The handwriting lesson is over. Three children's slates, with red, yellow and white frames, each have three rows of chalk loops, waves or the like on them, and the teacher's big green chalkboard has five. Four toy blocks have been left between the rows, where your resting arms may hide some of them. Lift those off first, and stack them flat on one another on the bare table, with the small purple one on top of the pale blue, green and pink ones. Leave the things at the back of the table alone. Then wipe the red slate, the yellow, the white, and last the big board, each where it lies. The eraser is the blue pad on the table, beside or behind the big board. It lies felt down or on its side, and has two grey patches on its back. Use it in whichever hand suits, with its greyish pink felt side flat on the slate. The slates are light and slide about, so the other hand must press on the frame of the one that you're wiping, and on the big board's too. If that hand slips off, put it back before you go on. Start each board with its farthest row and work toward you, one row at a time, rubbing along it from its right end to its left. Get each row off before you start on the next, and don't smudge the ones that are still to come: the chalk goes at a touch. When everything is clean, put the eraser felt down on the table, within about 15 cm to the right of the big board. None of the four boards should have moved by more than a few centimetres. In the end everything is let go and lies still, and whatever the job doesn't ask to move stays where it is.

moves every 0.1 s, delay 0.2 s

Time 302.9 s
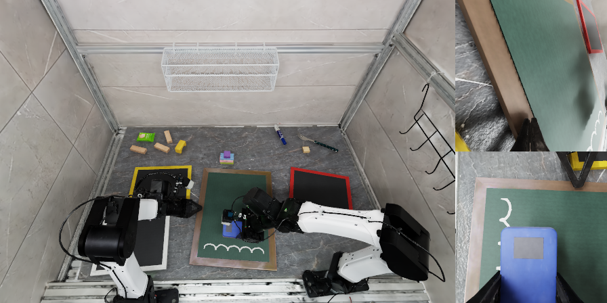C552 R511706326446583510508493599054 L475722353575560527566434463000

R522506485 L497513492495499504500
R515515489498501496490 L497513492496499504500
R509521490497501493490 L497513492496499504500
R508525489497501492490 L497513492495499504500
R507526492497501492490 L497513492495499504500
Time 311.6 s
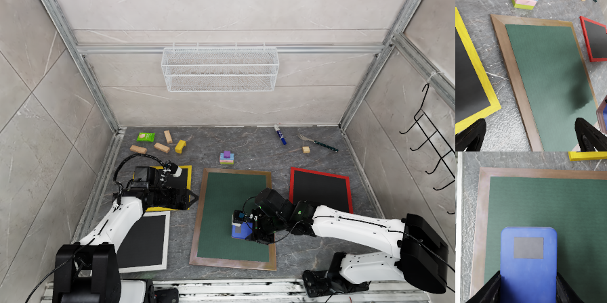C552 R521706326446584510510494599055 L464699352557573538582452469092

R536509496496495494490 L472503482490492514500
R538510495495495494490 L470504480489491514500
R545510498495495493490 L466502480488490516500
R535509494495495494490 L472501483490492513500
R535509491495494494490 L472501482490491514500
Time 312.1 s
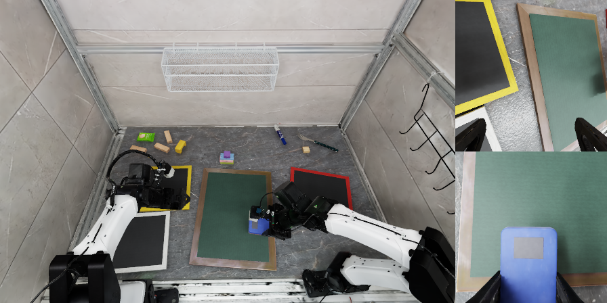C552 R536707331450586512512494599055 L455696349543582537590462479092

R538511491494494494490 L470502480490490514500
R545511494493495494490 L466500478489488516500
R534509491493495495490 L471500482491490513500
R532512488493493496490 L470502481491490514500
R532514488493492496490 L469504480490489514500
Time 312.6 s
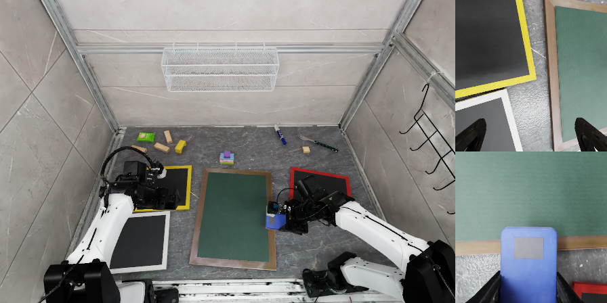C552 R552709336455589513514493599055 L448694347529589535596473489092

R536516490492494496490 L468504479490488515500
R530515488491494496490 L471502481492489513500
R518519484491493498490 L472506482492490513500
R508521482491493499490 L474510483493490512500
R504522482492495500490 L476512484493491511500
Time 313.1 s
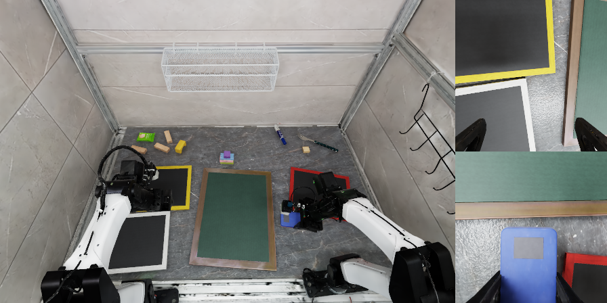C552 R564713338460591512511492599054 L441694344515593533599485499092

R502518486493496501490 L478513483493492510500
R501514489494498501490 L480515483493493509500
R500513490494498501490 L481516482493493508500
R500513489493498501490 L482515483493494508500
R501513488493499501490 L483514485494494507500
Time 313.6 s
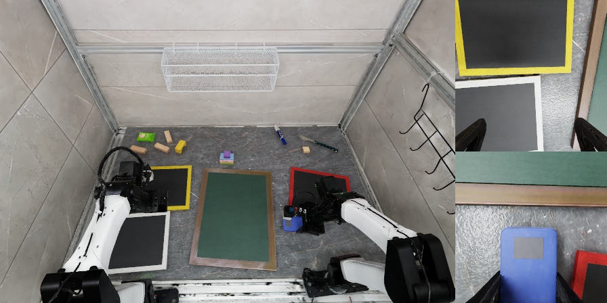C552 R566719337460591509507493599054 L437696342506595531600492505092

R501513488493499501490 L483513486495494507500
R500510487493499501490 L485513486495494507500
R499507487492499501490 L487511487495495506500
R499505487492499501490 L489509488495496505500
R499505486492499501490 L490509488496496504500
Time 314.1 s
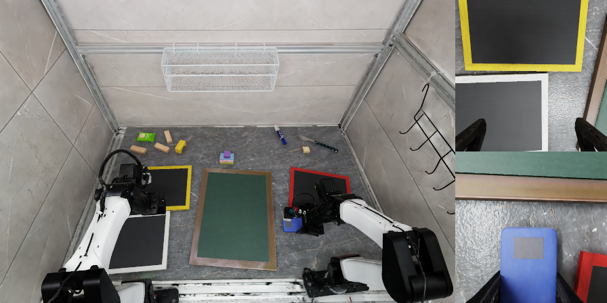C552 R566722337460591510507493599054 L434697341502595530600496508092

R499504486492499501490 L490509488496497504500
R498504485492499501490 L490509488495497504500
R499503486492499501490 L492507489496497504500
R499502489494500501490 L495505492497498503500
R499501492496500501490 L497504493497499501500
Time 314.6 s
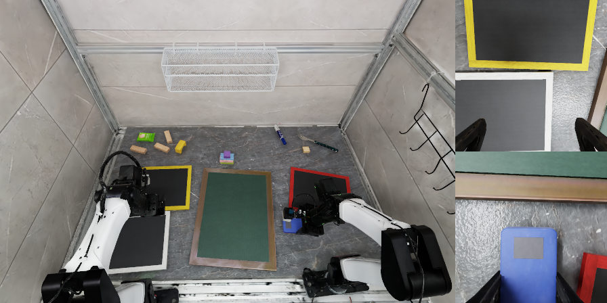C552 R566723336460591507507495600054 L433698340499596529600498510092

R500500496 L499502496
L500500497
hold
hold
hold
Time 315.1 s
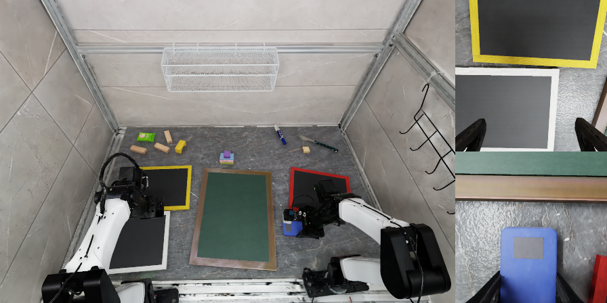C552 R566723334459591503507500600054 L432700338497596526599500511092

hold
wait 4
L501499502
R500500501500500499525
R500500501500500499525
R500500501500500500518
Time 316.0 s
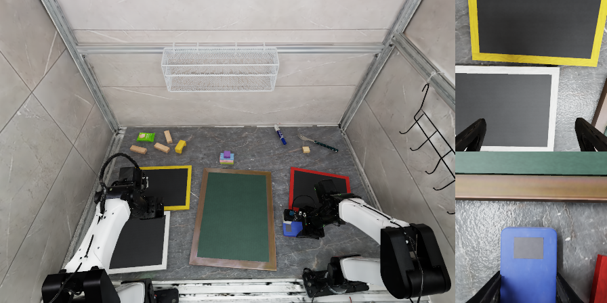C552 R566723334459591503507500600060 L432700338497597526599500511092

hold
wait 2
R500482501
R500464501
R504448506501500500514
R508442509501500499514
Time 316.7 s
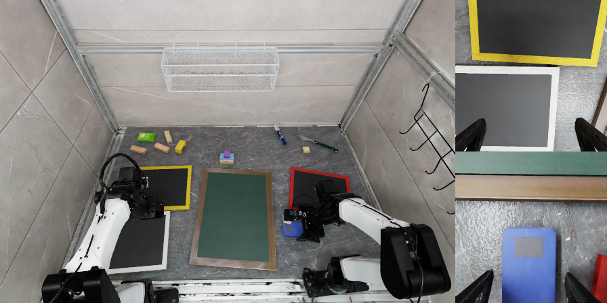C552 R566720334459591502507501600078 L432700338497597526599500511092

R521449516498500499507
R531455521495499499500
R531468520495498499500
R522479512495496499500
R513487502496495500500
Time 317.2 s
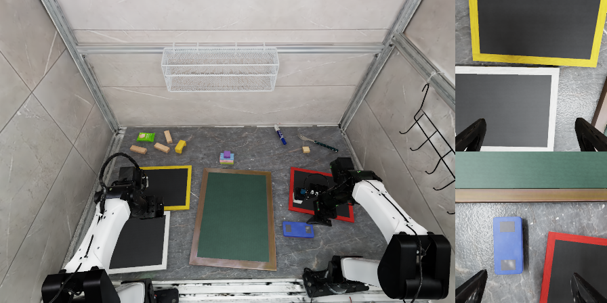C552 R575699347460591509512496599091 L432699338497596526599500511092

R509490501496495500500
R509491503498497500500
R507491504
R506492503
R506492503
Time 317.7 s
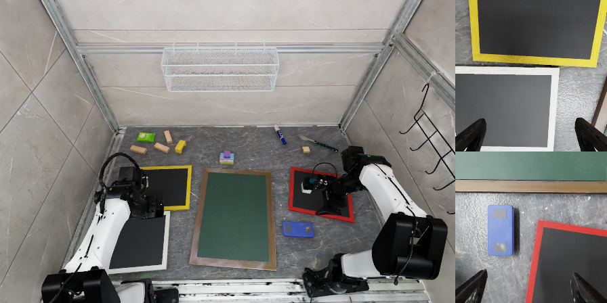C552 R579696349459591505508498600091 L432699338497596526599500511092

R506493504
R506493504
R505494502
R503496500
R502497499
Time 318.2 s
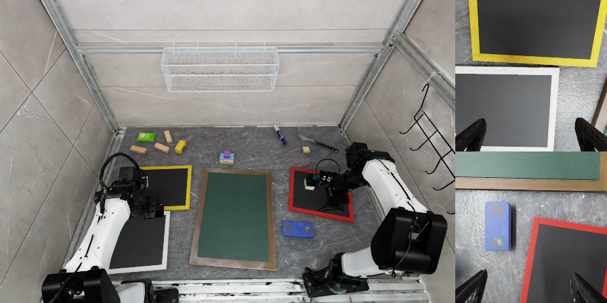C552 R581694352459591505507498600091 L432699338497597526599500511092

R501497499
R501497499
R501497499
R501498499
hold
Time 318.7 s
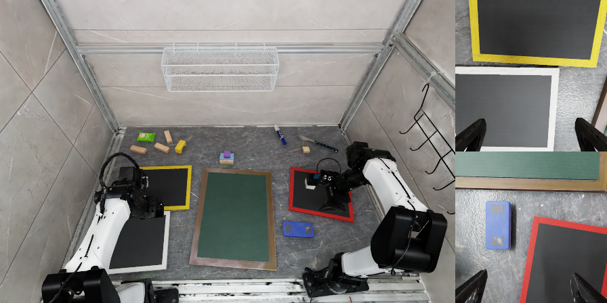C552 R582693351459591504506498600091 L432699338497596526599500511092

hold
hold
hold
hold
hold
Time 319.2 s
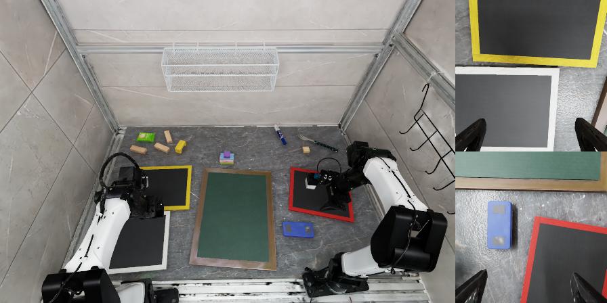C552 R582693351459591503506499600091 L432699338497596526599500511092

hold
hold
hold
hold
hold
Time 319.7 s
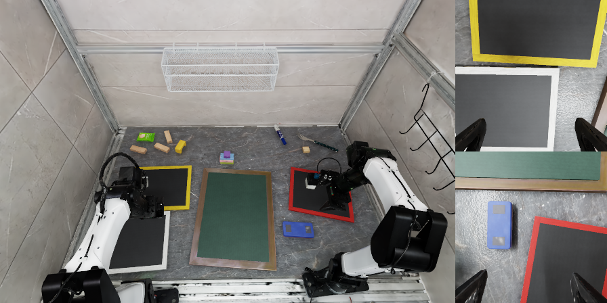C552 R582693351459591503506499600091 L432699338497596526599500511092

hold
hold
hold
hold
hold
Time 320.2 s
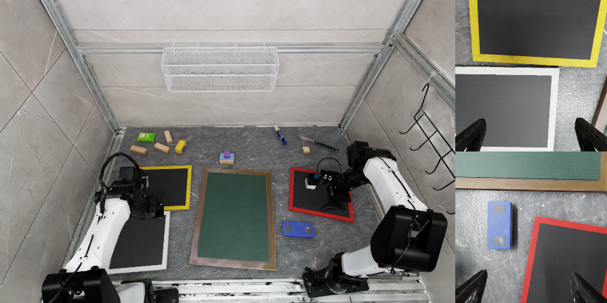C552 R582693351459591503506499600091 L432699338497596526599500511092

done
